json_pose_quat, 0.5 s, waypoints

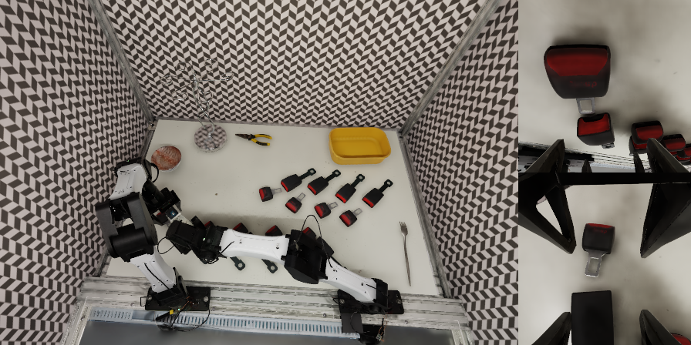R 206 308 67, 48 53 -70, 74 -67 0, 64. L 258 363 72, -17 -25 -95, 64 -76 9, 72. Camera -117 49 971, 53 0 -85, 1 -100 0
{"right": {"position": [0.206, 0.308, 0.067], "rotation": [0.158, -0.843, -0.373, -0.354], "gripper": 0.064}, "left": {"position": [0.258, 0.363, 0.072], "rotation": [0.093, 0.930, 0.333, -0.123], "gripper": 0.072}}

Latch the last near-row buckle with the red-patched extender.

{"right": {"position": [0.192, 0.309, 0.057], "rotation": [0.154, -0.842, -0.392, -0.338]}, "left": {"position": [0.278, 0.399, 0.059], "rotation": [0.030, 0.943, 0.325, -0.068]}}
